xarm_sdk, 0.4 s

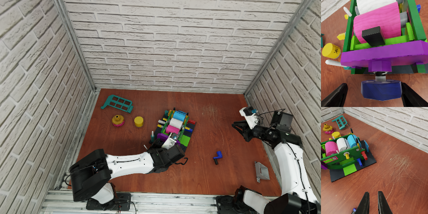R 305 -284 251, 64 54 -54, 64 -76 0, 15. L 246 56 109, 74 -6 -67, -38 -86 -34, 79. Camera -111 93 905, 61 -2 -79, 2 -100 4
right.set_servo_cartesian([305.1, -283.6, 251.3, 179.6, -57.0, 40.5])
right.set_gripper_position(140)
left.set_servo_cartesian([245.9, 56.0, 108.8, -153.0, -41.1, -42.5])
left.set_gripper_position(722)

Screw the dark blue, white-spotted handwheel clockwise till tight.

right.set_servo_cartesian([305.3, -283.7, 251.4, 179.5, -57.0, 40.6])
right.set_gripper_position(135)
left.set_servo_cartesian([247.0, 43.2, 110.3, -184.8, -45.8, -21.0])
left.set_gripper_position(728)
